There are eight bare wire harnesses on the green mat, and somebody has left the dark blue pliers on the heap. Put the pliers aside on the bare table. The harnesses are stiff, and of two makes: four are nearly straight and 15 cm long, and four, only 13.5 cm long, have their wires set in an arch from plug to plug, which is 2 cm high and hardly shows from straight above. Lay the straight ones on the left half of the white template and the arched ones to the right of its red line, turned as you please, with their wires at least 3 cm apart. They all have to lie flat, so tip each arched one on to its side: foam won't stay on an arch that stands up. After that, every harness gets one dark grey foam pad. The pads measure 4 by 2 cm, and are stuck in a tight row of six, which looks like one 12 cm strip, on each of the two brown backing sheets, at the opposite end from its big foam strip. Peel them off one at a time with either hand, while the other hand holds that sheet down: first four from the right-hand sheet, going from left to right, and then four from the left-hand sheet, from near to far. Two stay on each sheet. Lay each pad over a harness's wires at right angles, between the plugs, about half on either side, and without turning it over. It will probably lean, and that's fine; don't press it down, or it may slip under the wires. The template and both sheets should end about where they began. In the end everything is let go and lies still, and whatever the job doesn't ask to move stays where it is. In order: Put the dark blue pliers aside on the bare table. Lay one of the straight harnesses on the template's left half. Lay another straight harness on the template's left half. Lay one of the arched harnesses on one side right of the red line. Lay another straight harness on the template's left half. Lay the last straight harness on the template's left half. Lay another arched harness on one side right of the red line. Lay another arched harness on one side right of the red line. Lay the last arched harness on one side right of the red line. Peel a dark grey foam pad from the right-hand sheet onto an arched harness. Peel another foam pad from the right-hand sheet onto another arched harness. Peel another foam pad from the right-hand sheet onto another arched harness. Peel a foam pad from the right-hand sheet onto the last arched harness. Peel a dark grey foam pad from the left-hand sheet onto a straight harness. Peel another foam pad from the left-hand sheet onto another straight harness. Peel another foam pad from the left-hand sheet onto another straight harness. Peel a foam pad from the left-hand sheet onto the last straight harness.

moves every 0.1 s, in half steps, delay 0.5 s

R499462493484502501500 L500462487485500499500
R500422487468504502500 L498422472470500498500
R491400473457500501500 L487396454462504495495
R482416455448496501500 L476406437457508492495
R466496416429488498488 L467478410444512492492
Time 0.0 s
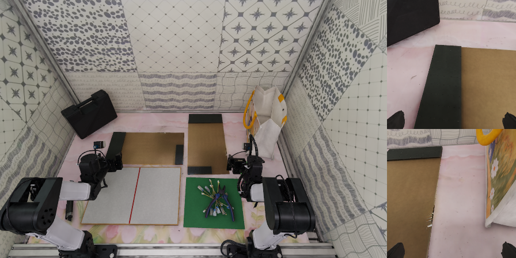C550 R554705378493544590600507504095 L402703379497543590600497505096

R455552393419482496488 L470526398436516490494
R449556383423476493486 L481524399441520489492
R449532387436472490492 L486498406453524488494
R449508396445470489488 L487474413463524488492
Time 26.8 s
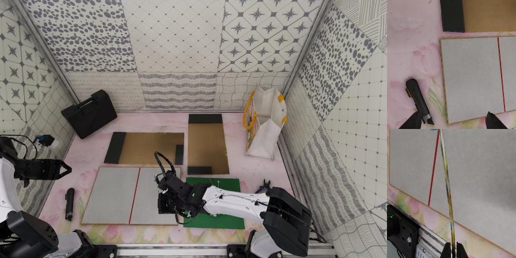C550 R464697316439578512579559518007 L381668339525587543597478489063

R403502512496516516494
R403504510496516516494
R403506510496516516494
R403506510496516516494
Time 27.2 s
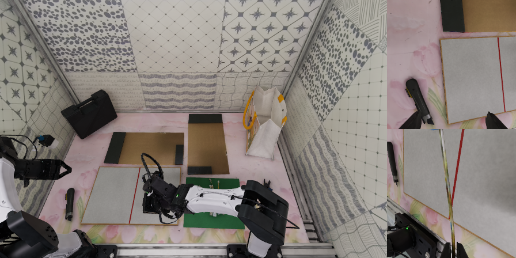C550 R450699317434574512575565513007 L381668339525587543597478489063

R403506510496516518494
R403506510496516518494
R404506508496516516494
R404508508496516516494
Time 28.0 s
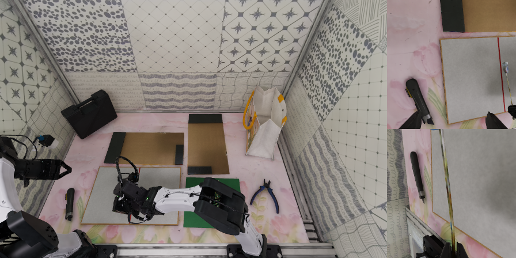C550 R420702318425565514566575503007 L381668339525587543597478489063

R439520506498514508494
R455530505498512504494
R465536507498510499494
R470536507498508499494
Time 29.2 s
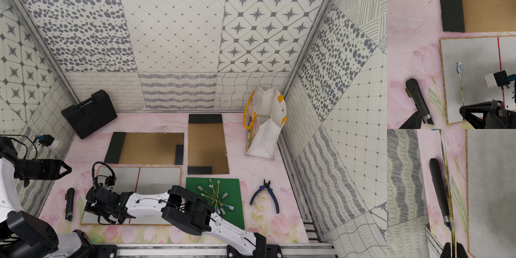C550 R393709321420557518557582494007 L381668339525587543597478489063

R499538497499506493494
R499534497501506494494
R499530497501506494494
R501526498501504494494
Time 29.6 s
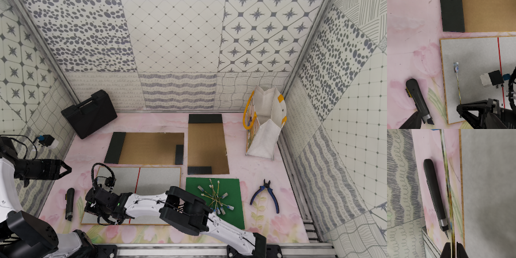C550 R392712321420558518558582494007 L381668339525587543597478489063

R499524497501504494494
R500524496501504494494
R502524496501504494494
R504524497500504496494
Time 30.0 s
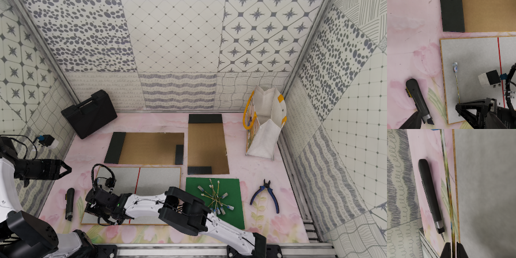C550 R392714321421558518558581493007 L381668339525587543597478489063

R504518497
R502510501
hold
hold
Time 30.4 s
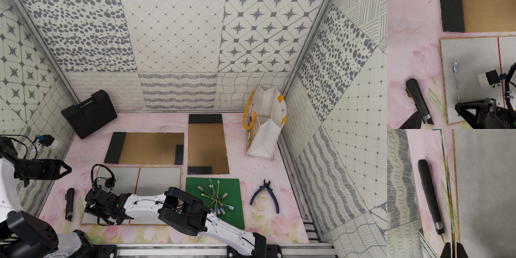C550 R392714321421559519559581493007 L381668339525587543597478489063

hold
hold
R500500500500500500514
hold
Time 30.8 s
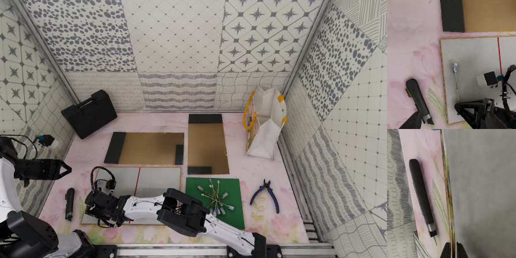C550 R392717320423560520560580493007 L381668339525587543597478489063

hold
R500500500500500500491
R500500500500500500490
R500500500500500500494
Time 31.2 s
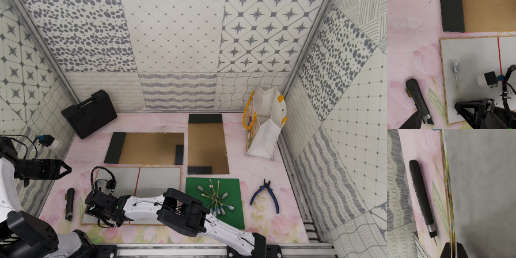C550 R392717320423560520560580492008 L381668339525587543597478489063

hold
hold
hold
R513494495
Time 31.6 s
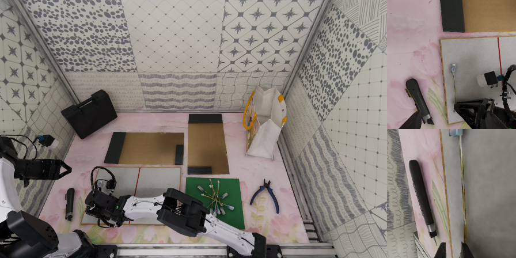C550 R392717320423560520560580492010 L381668339525587543597478489063

R526488493
R540460491
R547420490
R565392494501498498500
R574366499
R581374509506496501500
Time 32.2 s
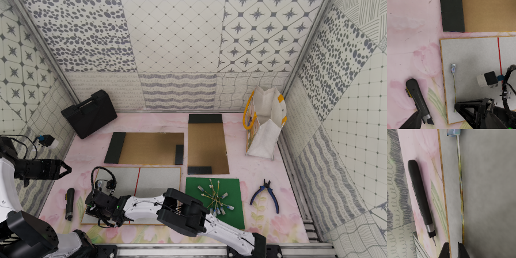C550 R393719320423560520560580492009 L381668339525587543597478489063

R585398518509494496500
R589438524511490487500
R599470529512490479500
R602482528512488477500
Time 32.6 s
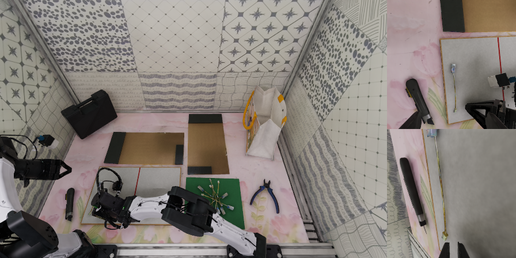C550 R403712318426564519564577491009 L381668339525587543597478489063

R602476524513486478500
R599468520514484480500
R598464519513484482500
R598466519513486482505
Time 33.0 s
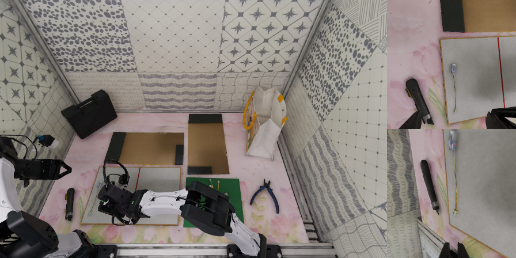C550 R413702319427565520565576495009 L381668339525587543597478489063

R599470520514486480505
R602474519514486480500
R604476520515488478500
R603478522517488479500
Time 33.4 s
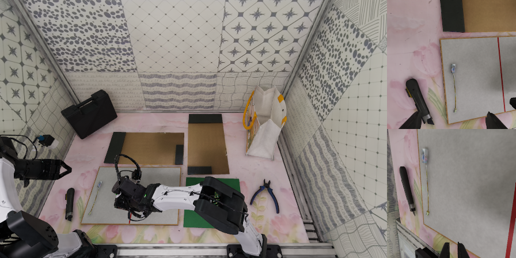C550 R430702323436573522576565502009 L381668339525587543597478489063

R603478522517490479500
R607480524517490479500
R607480524519492480500
R607482524520492478500
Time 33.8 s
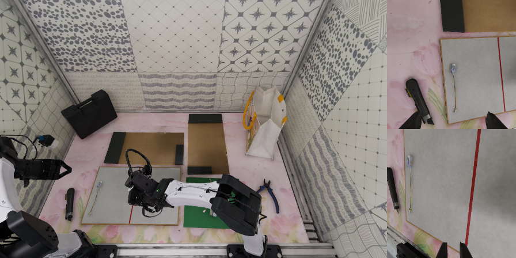C550 R444700326442578523581557509013 L381668339525587543597478489063

R607482524520492478500
R606482526520492478505
R608484525520494478505
R607484522519494480500
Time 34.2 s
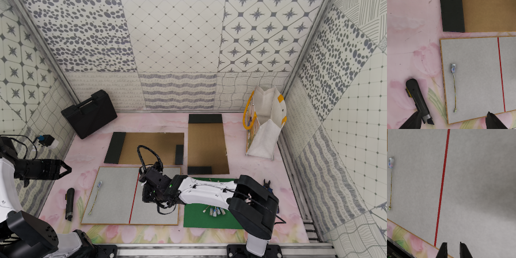C550 R459699330449582527586548515013 L381668339525587543597478489063

R606486521519494480500
R606488521519494480500
R606488521521494479500
R604488520521494479500
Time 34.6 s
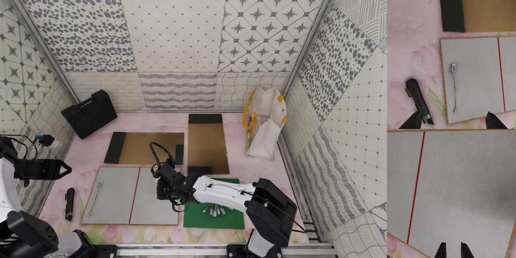C550 R473698334456584532590539521017 L381668339525587543597478489063

R604488520521494481500
R602488519521494481500
R603490518519494480500
R598492515518494482505
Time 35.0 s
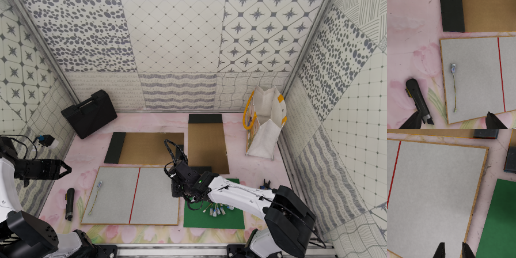C550 R488697337463584539593529524017 L381668339525587543597478489063

R587494514515494483505
R572496509514494485500
R552506503507494486500
R540514500502494487500
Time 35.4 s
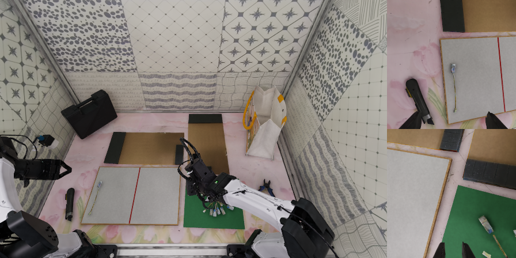C550 R503696341470583547594519527017 L381668339525587543597478489063

R533516501501496489500
R530516499498496490500
R523514498499496493500
R519514498496496494500
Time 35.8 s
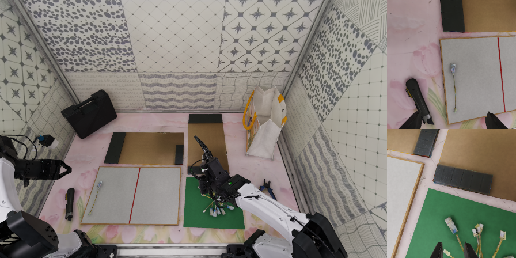C550 R514697343475582552595511528022 L381668339525587543597478489063

R513518495496498494500
R510520494494498495500
R508518493494498495500
R507510495
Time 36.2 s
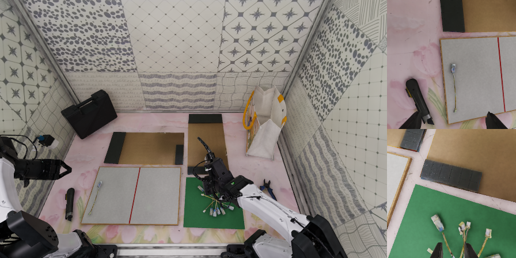C550 R518699344479583551596507529022 L381668339525587543597478489063

R507504495
R508500497
R508498497
R506498496
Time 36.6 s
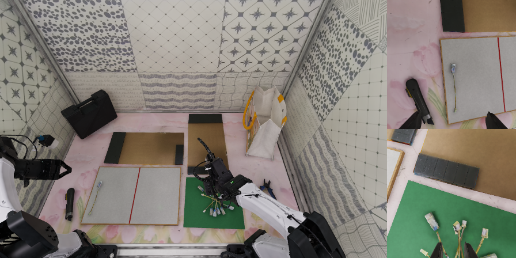C550 R519701344481585549596505529022 L381668339525587543597478489063

R506498496
R506500496
R506500496
R504498496
R502498496
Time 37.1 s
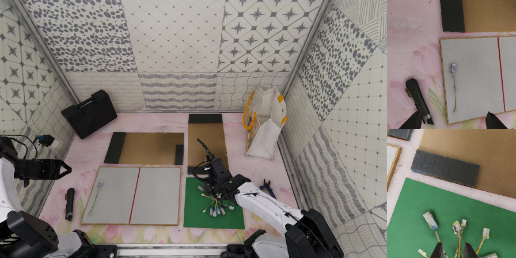C550 R519702344482586548596504529022 L381668339525587543597478489063

hold
hold
hold
hold
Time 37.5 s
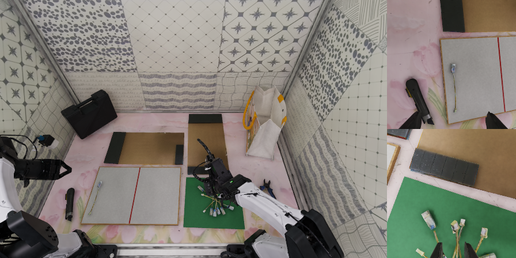C550 R519703343482586548595503530022 L381668339525587543597478489063

hold
R502518496495498497500
R504536493487498494500
R504546491485498490500
R504550491483498489500
R504542493487498491500
R504538493488498492500
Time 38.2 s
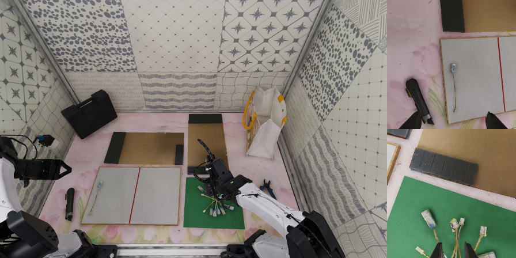C550 R520702343482586548595504530022 L381668339525587543597478489063

R502526496492498494478
R500516500495500497478
R498508504498500499493
R498506504
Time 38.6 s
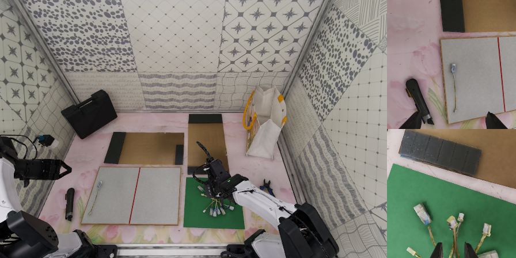C550 R521709341486590540595501530022 L381668339525587543597478489063

R498506504
R498506504
R498484504507500504500
R498460504515500510500
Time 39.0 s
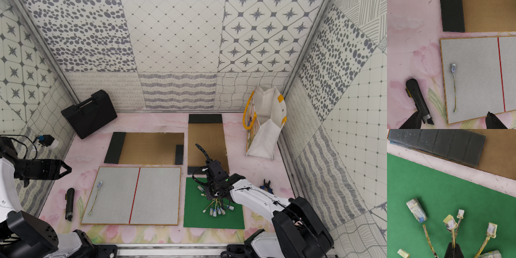C550 R521712341488592537595500531001 L381668339525587543597478489063

R498432504527500518500
R497410505535500524500
R498398504539500526500
R499398502539500526500
R498432499527500518500
R499466497513500509500
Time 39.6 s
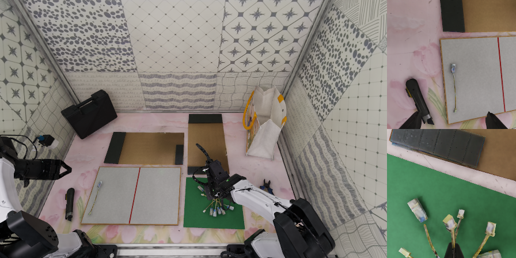C550 R521708341485590542595502531001 L381668339525587543597478489063

R498494499
hold
hold
hold
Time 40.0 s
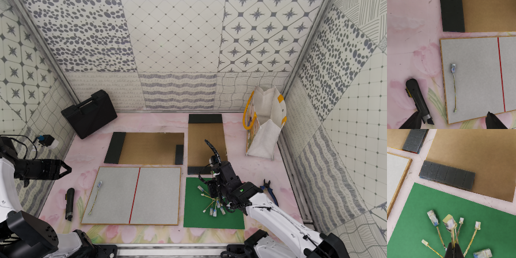C550 R521692341473576559595509531001 L381668339525587543597478489063

R500496500
R500494500
R499494502
R499494502
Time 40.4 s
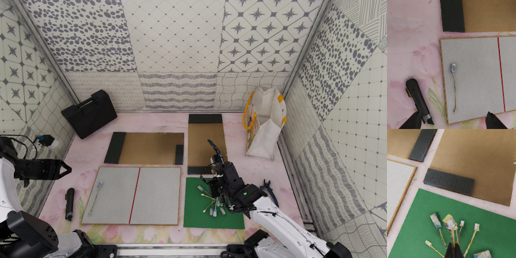C550 R521692341473576560594509531001 L381668339525587543597478489063

R499496502
R499496502
hold
hold
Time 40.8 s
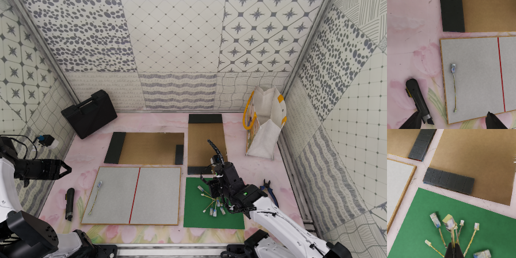C550 R521692341473576560594509531001 L381668339525587543597478489063

hold
R470502501496496504500
R444504501489494508500
R419508502486492511500
R408498506486494515500
R403490507486496520500
R400488508485496522500
R399492506484496523500
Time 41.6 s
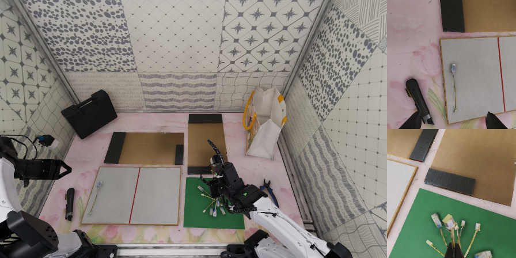C550 R519693340471577558594510533001 L381668339525587543597478489063

R400496504482496522500
R399498501479496523500
R397496500479496523500
R395496499479494523500
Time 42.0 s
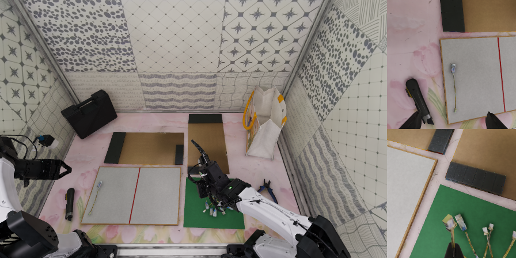C550 R506696341467580550592516535001 L381668339525587543597478489063

R396498498479494523500
R396500498479494523500
R397500496479494523500
R397500496479494523500
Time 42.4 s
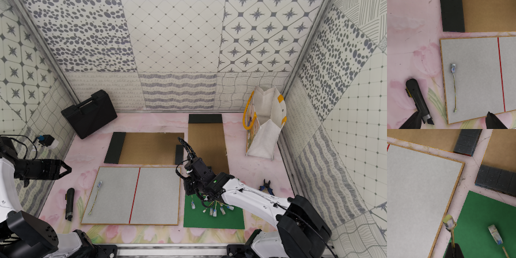C550 R492697341460582542590526535001 L381668339525587543597478489063

R395500495479496525500
R395500495479496525500
R395502495479496525500
R395502495479496525500
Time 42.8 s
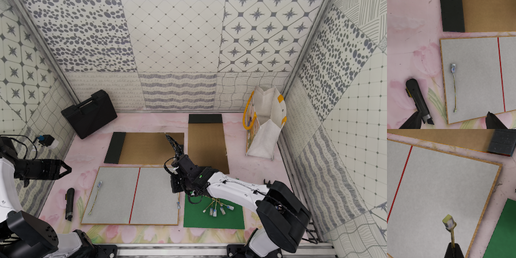C550 R478699342452581533586537534001 L381668339525587543597478489063

R395502495479496525500
R394502492477496524500
R394502492477494524500
R395502490479496525500
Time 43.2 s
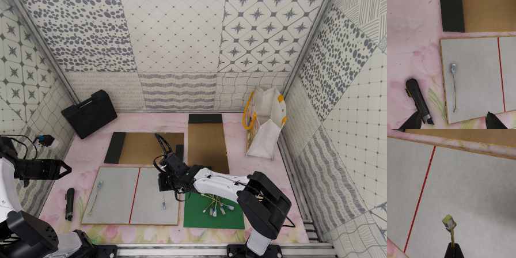C550 R464700342444579526582548531001 L381668339525587543597478489063

R397504491479496523500
R398506490479496523500
R395506490479496525500
R397506491479496525500
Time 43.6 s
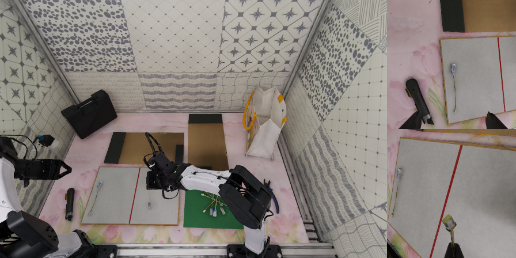C550 R451702342437575520577557527001 L381668339525587543597478489063

R398506490479498525500
R398506490479498525500
R398506490479498525500
R400512490479498525500
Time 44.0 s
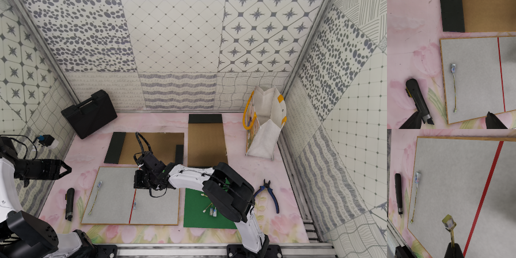C550 R437703342430570513571567521001 L381668339525587543597478489063

R406516491480498522500
R431514490483498516500
R446524491487496509500
R456528494488496505500
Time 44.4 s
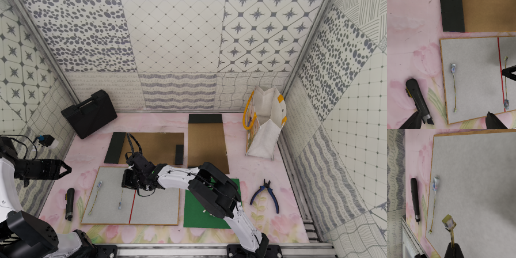C550 R421705342422562508562577514001 L381668339525587543597478489063

R459534497491496504500
R470536494490496502500
R479538488492494498500
R482534487494494499500
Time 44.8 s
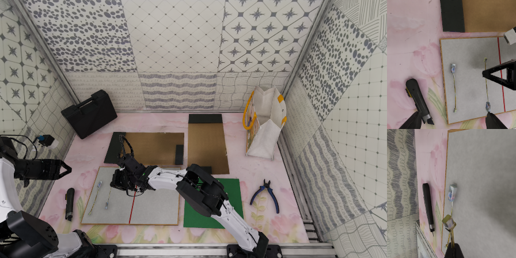C550 R410708342418556505557582507001 L381668339525587543597478489063

R484530488494494499500
R486532488495494497500
R488536488495494497500
R489538486495494497500
